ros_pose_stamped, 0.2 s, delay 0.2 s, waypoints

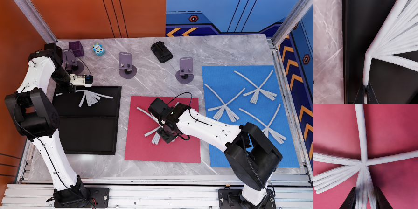R 249 -26 27, 7 7 -100, 67 -74 0, 29. L 444 411 36, 0 0 -100, -99 -13 0, 4. Camera 18 4 863, 40 3 -92, 1 -100 -2
right_pose: {position: {x: 0.2487, y: -0.0261, z: 0.0274}, orientation: {x: -0.933, y: -0.357, z: -0.046, w: 0.019}}
right_gripper: {position: 0.0290}
left_pose: {position: {x: 0.4436, y: 0.4115, z: 0.0363}, orientation: {x: -0.753, y: 0.658, z: -0.002, w: 0.001}}
left_gripper: {position: 0.0041}

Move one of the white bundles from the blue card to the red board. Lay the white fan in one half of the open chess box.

right_pose: {position: {x: 0.2453, y: -0.0300, z: 0.0208}, orientation: {x: -0.932, y: -0.360, z: -0.044, w: 0.017}}
right_gripper: {position: 0.0000}
left_pose: {position: {x: 0.4425, y: 0.4128, z: 0.0159}, orientation: {x: -0.755, y: 0.656, z: 0.001, w: -0.001}}
left_gripper: {position: 0.0000}
